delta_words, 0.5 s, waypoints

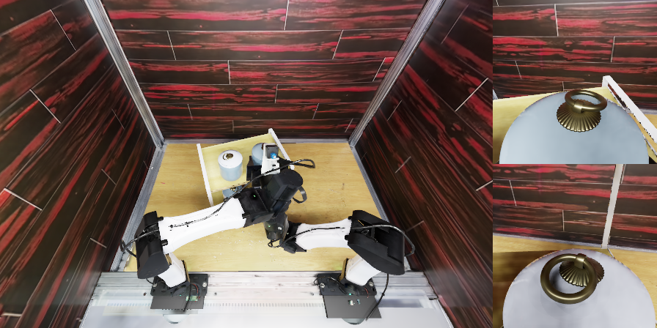R 58 684 412, -18 11 98, 98 -3 18, 74. L 52 502 421, -14 10 99, 99 3 14, 76. Camera 876, 0 78 62, 100 0 0

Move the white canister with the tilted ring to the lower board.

R left 5 away 4 tipleft 1 open 12 L right 6 down 3 away 2 cw 1 open 11
